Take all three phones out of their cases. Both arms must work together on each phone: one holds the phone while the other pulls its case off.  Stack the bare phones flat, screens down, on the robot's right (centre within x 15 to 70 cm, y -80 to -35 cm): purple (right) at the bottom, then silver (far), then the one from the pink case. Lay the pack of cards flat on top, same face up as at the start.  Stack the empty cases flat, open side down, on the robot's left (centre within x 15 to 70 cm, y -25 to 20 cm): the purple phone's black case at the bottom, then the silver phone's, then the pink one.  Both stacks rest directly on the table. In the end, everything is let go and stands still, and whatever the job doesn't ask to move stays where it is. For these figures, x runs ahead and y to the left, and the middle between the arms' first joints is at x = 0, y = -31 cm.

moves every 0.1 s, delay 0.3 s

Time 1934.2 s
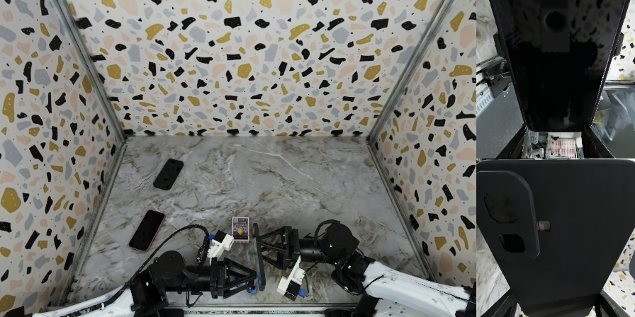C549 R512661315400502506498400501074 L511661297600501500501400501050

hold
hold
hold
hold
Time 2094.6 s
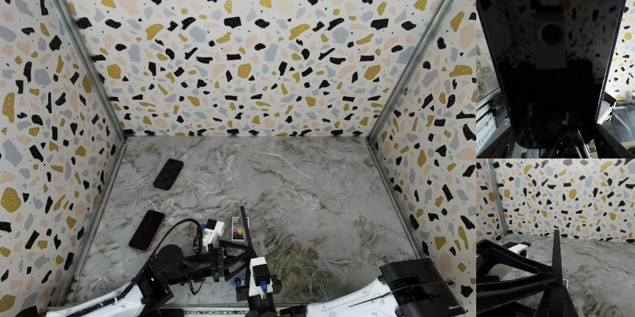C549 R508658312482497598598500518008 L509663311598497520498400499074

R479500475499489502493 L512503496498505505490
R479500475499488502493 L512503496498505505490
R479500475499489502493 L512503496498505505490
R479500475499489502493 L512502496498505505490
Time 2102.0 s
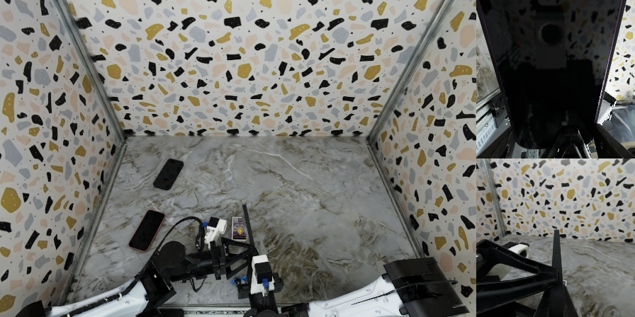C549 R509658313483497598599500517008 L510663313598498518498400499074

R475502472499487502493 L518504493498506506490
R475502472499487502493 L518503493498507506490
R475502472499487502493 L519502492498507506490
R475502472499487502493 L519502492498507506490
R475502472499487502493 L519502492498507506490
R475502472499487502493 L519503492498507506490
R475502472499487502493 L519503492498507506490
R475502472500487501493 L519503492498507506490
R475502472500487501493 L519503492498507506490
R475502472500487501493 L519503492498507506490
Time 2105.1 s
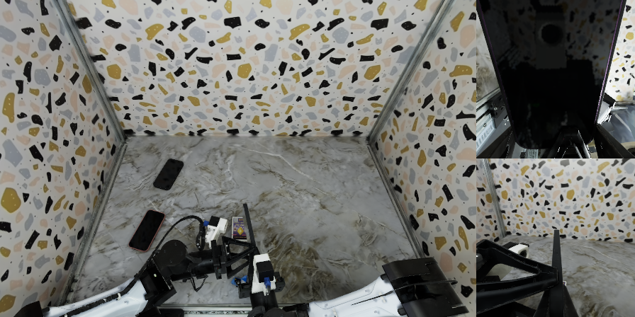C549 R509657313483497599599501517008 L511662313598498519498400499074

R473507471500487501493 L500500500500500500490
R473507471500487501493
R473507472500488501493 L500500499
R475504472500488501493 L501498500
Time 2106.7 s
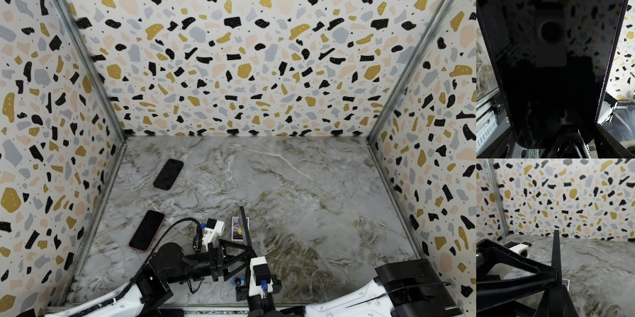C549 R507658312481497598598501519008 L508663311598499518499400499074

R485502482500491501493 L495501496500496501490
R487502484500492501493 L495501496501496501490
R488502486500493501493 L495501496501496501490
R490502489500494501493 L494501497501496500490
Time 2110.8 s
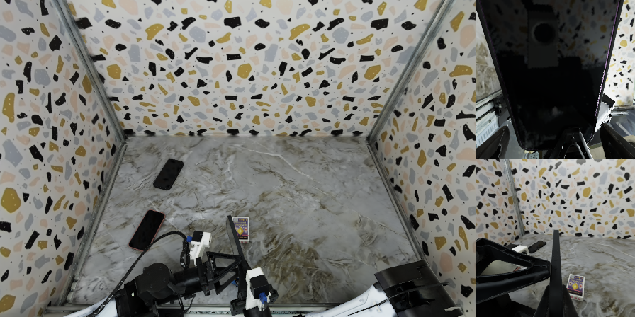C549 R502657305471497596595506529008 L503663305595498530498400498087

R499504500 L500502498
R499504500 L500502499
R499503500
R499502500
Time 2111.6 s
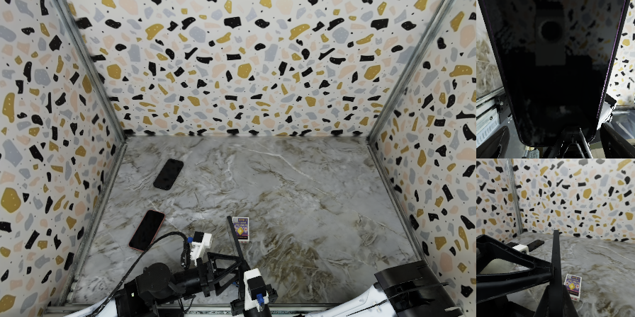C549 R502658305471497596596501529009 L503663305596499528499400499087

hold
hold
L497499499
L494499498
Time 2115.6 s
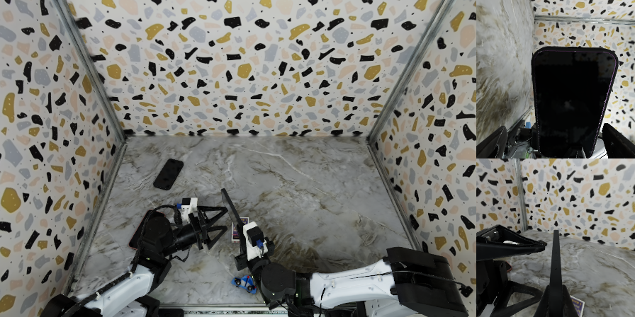C549 R502661333458501591591498542009 L493670342589504546501400507091

R511494516501489504493 L499489533506493497500
R511492514502489504493 L498489532506492498500
R512492513502489505493 L498491532506492498500
R513492511503490505493 L498494531505491498500
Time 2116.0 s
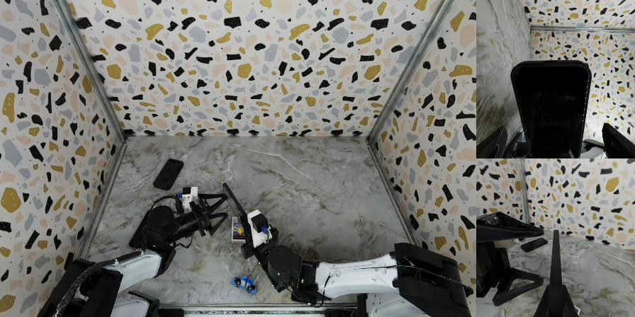C549 R504664340452503587587497549009 L493668352587501550499400504091

R513492509503490505493 L498495529504491498500
R509489503503491505493 L498494521504493498500
R508486502504492506493 L501493515504493499500
R508484501504492506493 L505494512504494499500
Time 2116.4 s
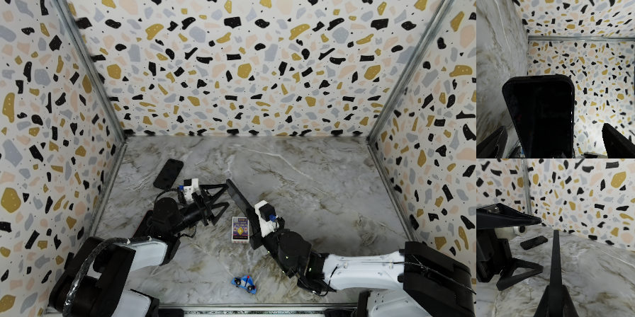C549 R509666347446506584584497554009 L493668361584499555498400502091

R511486502504493506493 L507496511503494499500
R510486501505495506493 L506498509503495499500
R508486499505495506493 L504498507503495499500
R508486499505495506493 L504497507503495499500
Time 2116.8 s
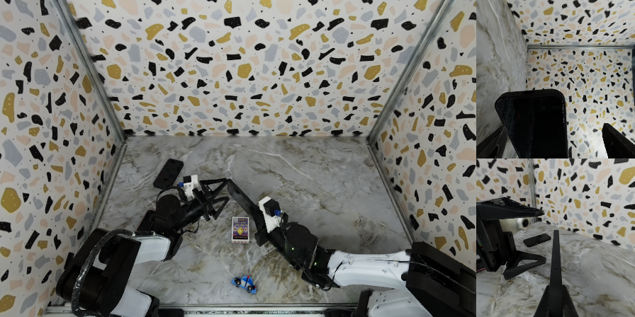C549 R511667349440507580580498560009 L493668365580498559497400501091

R510484500505496507493 L506497507503495499500
R512483501506496507493 L507497507503495499500
R509482499506496507493 L506496507503496499500
R507481498506497507493 L503495506503496499500
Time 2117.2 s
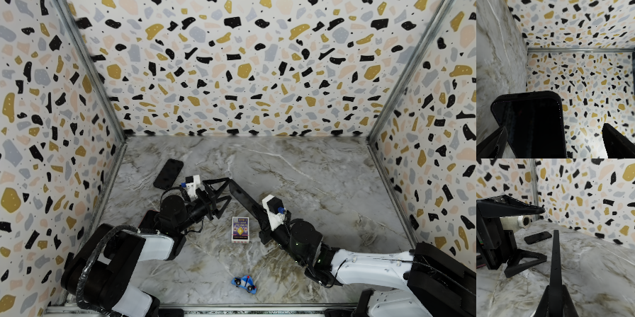C549 R513668351438509578578498563009 L495669366579498562497400500091

R504480496507497507493 L501495505503497499500
R504480496507498507493 L501495504503498500500
R505481497506499507493 L502496503
R506480498507500507493 L502496503
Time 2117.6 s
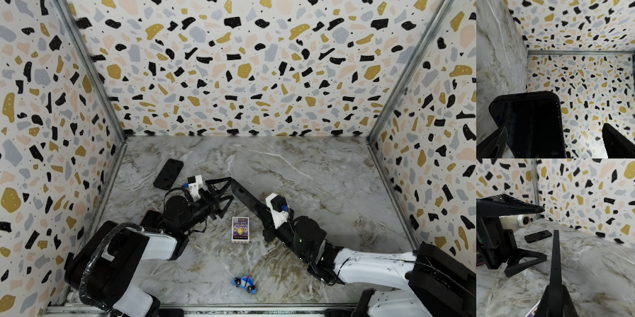C549 R515669351436509576577499564009 L496669367577497564497400500091

R504479499507500507493 L502497502
R502480500506500507493 L501498501
R500482500505500506493
R500487500504500505493
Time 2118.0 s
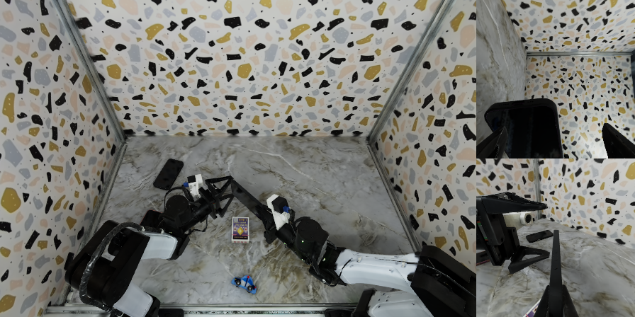C549 R515669351435509576576498565009 L497668368576497565496400499091

R500491500502500503493
R500496500
hold
hold
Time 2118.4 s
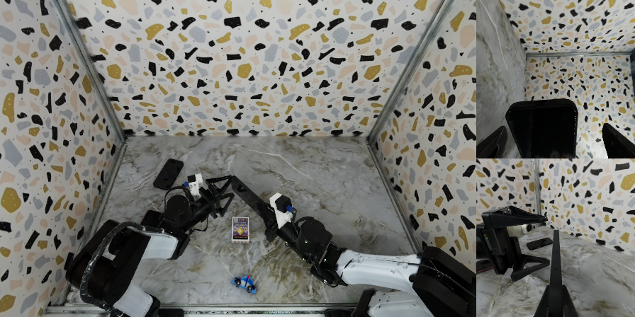C549 R516664351435502576576499565009 L497668368576496565497400498091

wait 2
L501502501
L503504503
L504505504
L504505504
L504501504
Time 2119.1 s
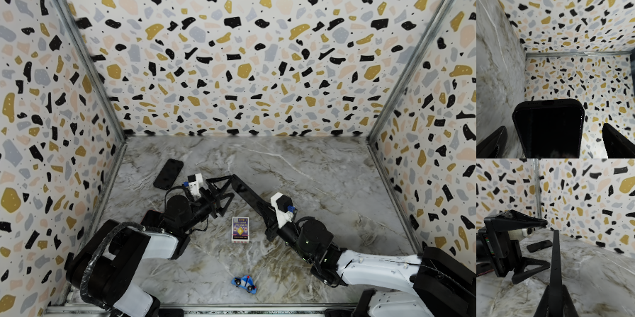C549 R516663351435501576576499565009 L497668368576496565497400498091

L504499504
L504498505
L504499505
L502501504
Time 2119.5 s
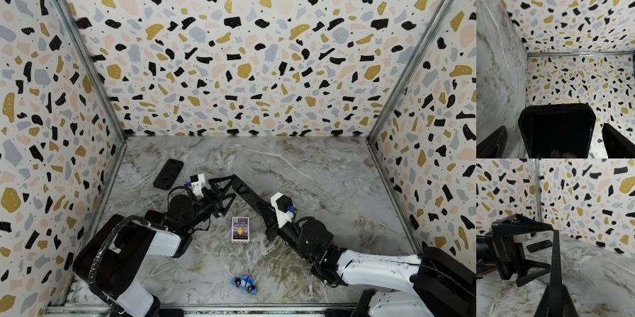C549 R516663351435501576576499565009 L498670370576496564497400498091

L501501502
hold
hold
hold
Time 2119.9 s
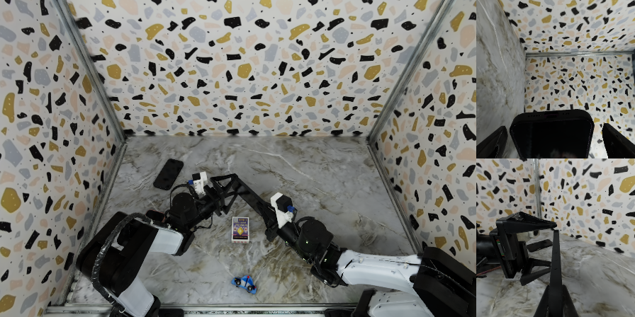C549 R516664351435501576576499565009 L500669371576496564497400497091

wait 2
L500501500499500500495
L500501500499500500495
L500501500499500500495
L500501500499500500495
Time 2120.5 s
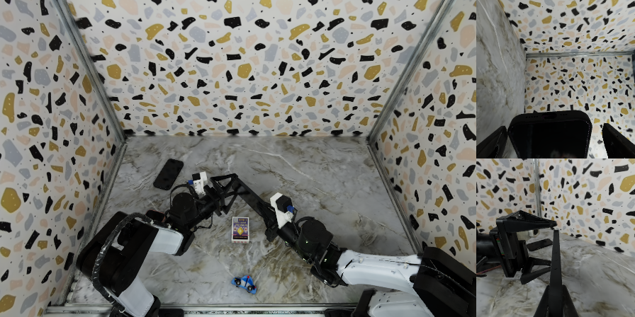C549 R516664351435502576576499565009 L500669371576496565497400498091

L500501500499500500495
L500501500499500500495
L500501500499500500495
L500501500500500500495
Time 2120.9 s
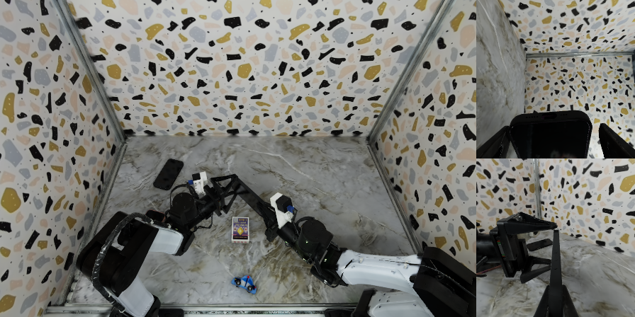C549 R516664351435502576576499565009 L500669371576496565497400498084

L500500499500500499495
L500499499500500499495
L500499499500500499495
L500498499500500499495
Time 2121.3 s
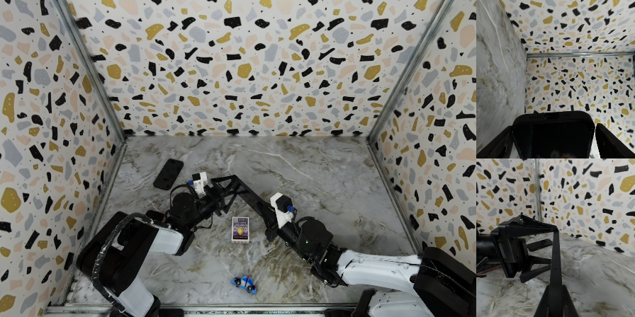C549 R516664351435502576576499565009 L500670371576496565497400498077

L500498499500500499495
L500498499500500499495
L500498499500500499508
hold
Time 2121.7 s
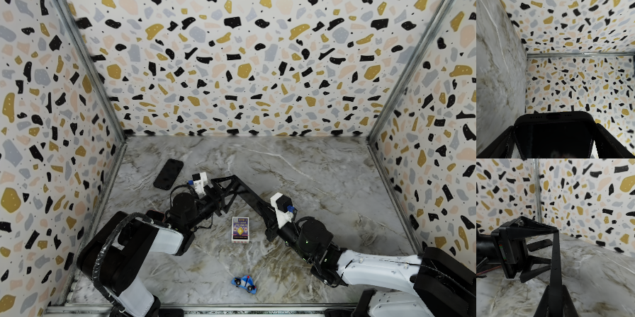C549 R516664351435502576576499565009 L500670371576497565497400498075

hold
hold
hold
hold
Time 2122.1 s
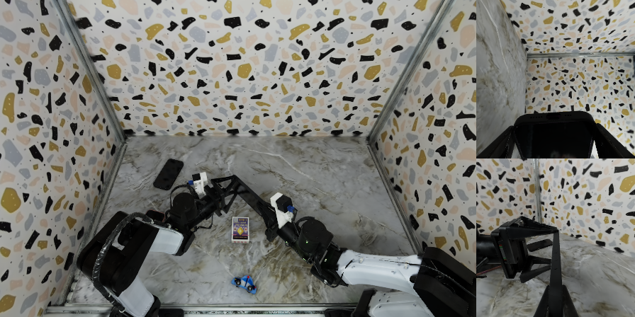C549 R516664351435502576576499565009 L500670371576497565497400498075

L500499499501500500490
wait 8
L504499503500502500490
L508498507500503500490
L513498511501505500490
L516497514501506500490
R498501498 L514497512501505500490
R497500497 L513496509501504500490
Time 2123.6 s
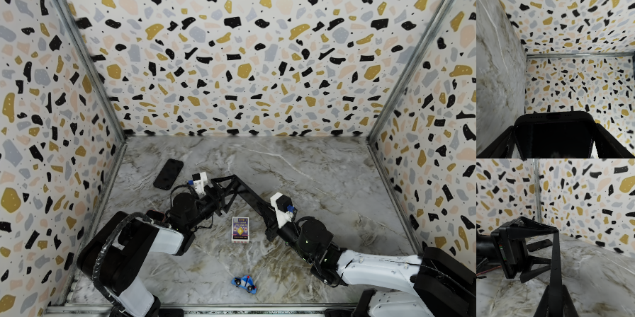C549 R516664351435501576576499565009 L500670372576496565497400498074

R495500495500497501493 L513496509501504500490
R495500495500496501493 L514496510501505500490
R494500494500496501493 L513496509501504500490
R492501493500495501493 L513496508501504500490
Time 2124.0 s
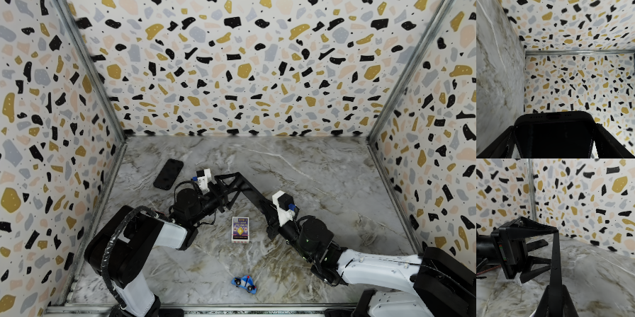C549 R518664353438501579579499562009 L503670374578496562496400498074

R491500492500494501493 L514495509501505500490
R491500492500494501493 L515495510501505500490
R491501491500493501493 L514495508501505500490
R489501490500492501493 L511496507501504500490
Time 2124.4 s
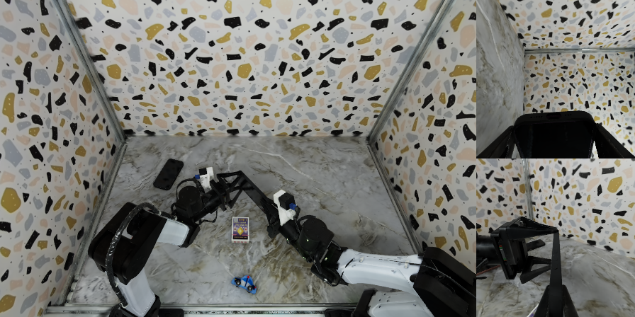C549 R519664354441501580580499559009 L505670375579495561496400498074

R488501489499492501493 L510496505501503500490
R488501489499491501493 L509496505
R488501489499491501493 L509496505
R488501489499492501493 L509496505
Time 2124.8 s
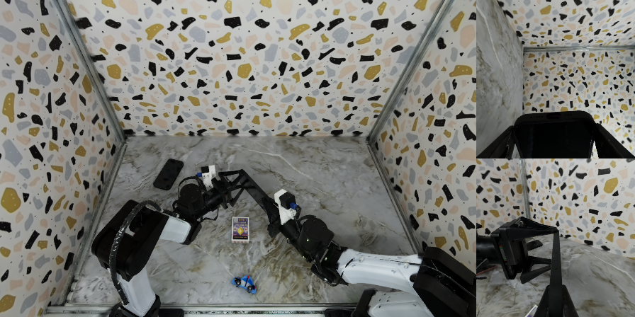C549 R520663354442501582582498558008 L506669376581495559496400498074

R488501489499491501493 L508496504
R487501489499491501493 L507496504
R487501489499491501493 L507497503
R487501489499491501493 L507497503
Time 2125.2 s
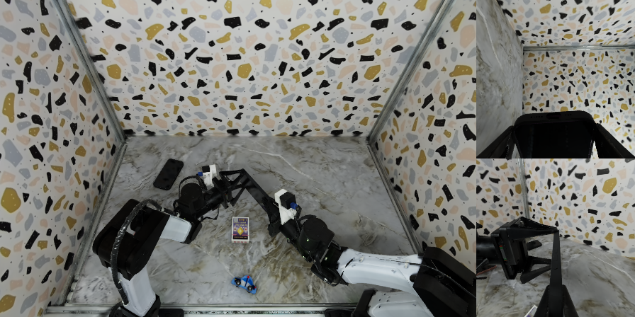C549 R520663355443501582582498557008 L506669377581495558496400498074

R487501489499491501493 L507496503
R487501489499491501493 L507496503
R487501489499491501493 L507496503
R487502489499491501493 L506497503
R487502489499491501493 L506497503
R487502488499491501493 L506497502
R487501488499490501493 L506497502
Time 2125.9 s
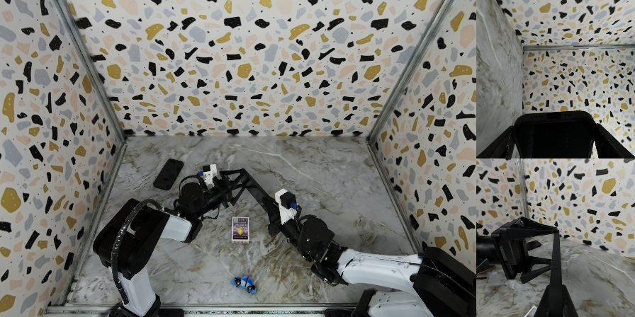C549 R520663355443501582582498557008 L507669377581495558496400497074

R487502488499490500493 L505497502
R487502488499490500493 L505497502
R487502488499490500493 L505497502
R487502488499490500493 L505497502
R487502488499490500493 L505497502
R487502488499490500493 L505497502
R487502488499490500493 L505497502
R487502488499490500493 L509497504500503500490
R487502488499490500493 L514496506501505500490
R487502488499490500493 L517496508501506500490
R485502486499489500493 L519495508501507500490
R483502484499488500493 L519495507501507500490
R480502483499487500493 L520495507501507500490
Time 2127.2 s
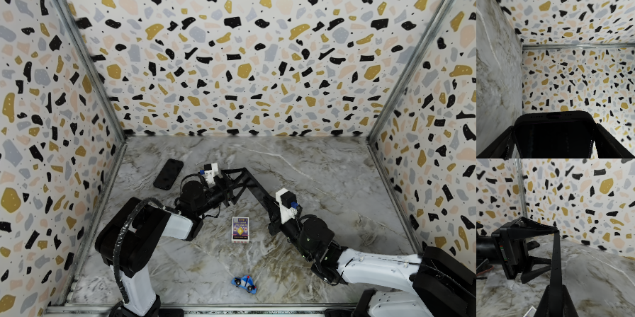C549 R521663356445501583583498555008 L508669378582495556496400497074

R478502481499485500493 L519495506501507500490
R476503480499483500493 L518495505501506500490
R474503478499482500493 L517496503501505500490
R472503477499481500493 L517496503501505500490
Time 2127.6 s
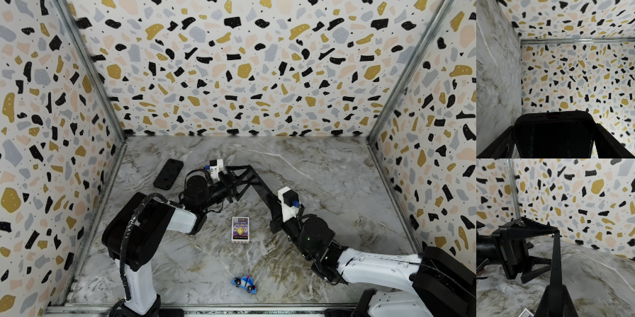C549 R524663357449500586586498551008 L512669381586495552495400497074

R471503476498480500493 L518496502501505500490
R470504476498479500493 L519496502501506500490
R468504475498478500493 L517496501501505500490
R467504473498478500493 L515496500501504500490
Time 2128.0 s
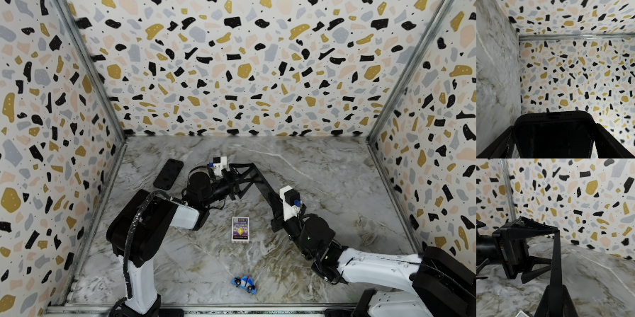C549 R525663358452500588588498548008 L514668382587494548495400497074

R466504472498477500493 L513496499
R465504472498477500493 L512496498
R465504472498477500493 L512496498
R465504472498477500493 L512496498
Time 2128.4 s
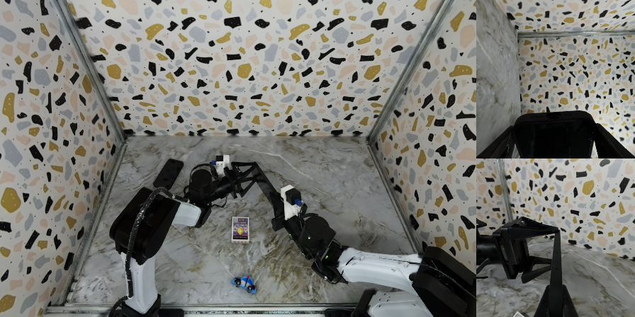C549 R526663359454500589589498546008 L516668383588494546495400497074

R465504472498477500493 L512496498
R465504472498477500493 L512496498
R465504472498477500493 L512496498
R465504472498477500493 L512496498
R465504472498477500493 L512497498
R465504472498477500493 L512496498
R465504472498477500493 L512496498
R465504472498477500493 L512496498
R465504472498477500493 L516496499501504500490
R465504472498477500493 L520496500501506500490
R465504472498477500493 L522496501501506500490
R464504471498476500493 L520496500501505500490
R462504470498474500493 L520495499501505500490
R461504470498473500493 L521495498501505500490
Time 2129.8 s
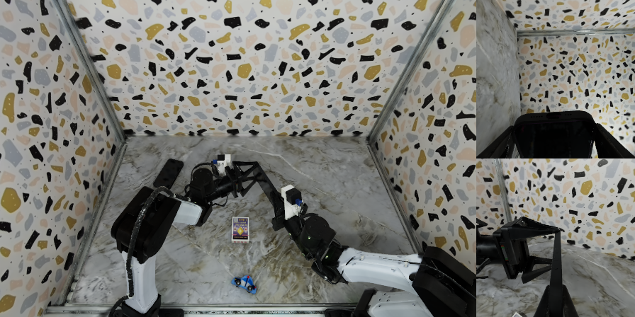C549 R527663359456500590590498544008 L517668384589494544495400497074

R460504469498473500493 L523495499501506500490
R459504468498473500493 L523495498501506500490
R458504467498472500493 L521495497501506500490
R456505467498471500493 L519496496501505500490
